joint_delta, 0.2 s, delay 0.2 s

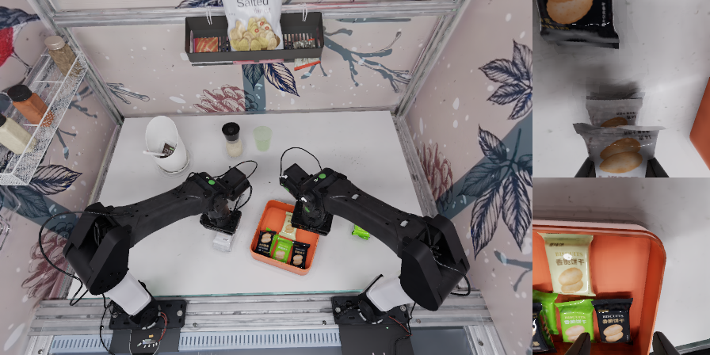R joints 38 87 65 -66 3 57, 206 -148 100, 3 -2 -100, -32 -95 1, 47. L joints -43 98 68 -58 0 -25, 222 98 67, 1 -2 -100, -32 -95 1, 36. Camera -91 -34 866, 52 1 -85, -2 -100 -2

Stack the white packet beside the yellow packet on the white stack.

R636526527508545672499 L502511482510503502501
